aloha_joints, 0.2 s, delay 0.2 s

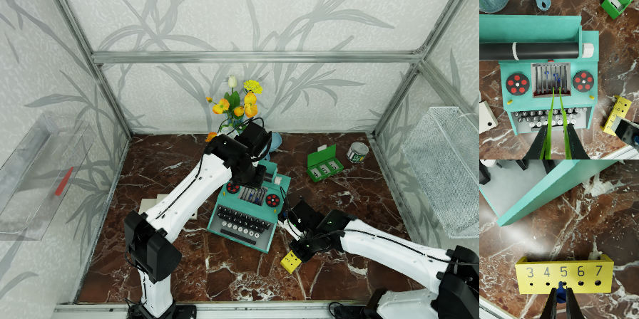R joints 46 82 52 -49 0 6, 187 -111 69, 14 13 -98, 65 -76 -1, 12. L joints -38 107 113 -73 -2 -17, 340 43 226, 31 -22 -93, -38 -92 9, 20. Camera -79 74 873, 61 0 -79, 0 -100 0
[-0.655, 1.874, 1.970, -1.268, -0.039, -0.292, 0.20, 0.804, 1.429, 0.911, -0.859, 0.005, 0.101, 0.12]

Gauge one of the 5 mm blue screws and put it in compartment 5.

[-0.658, 1.885, 1.915, -1.266, -0.117, -0.290, 0.19, 0.805, 1.427, 0.881, -0.875, 0.019, 0.110, 0.00]
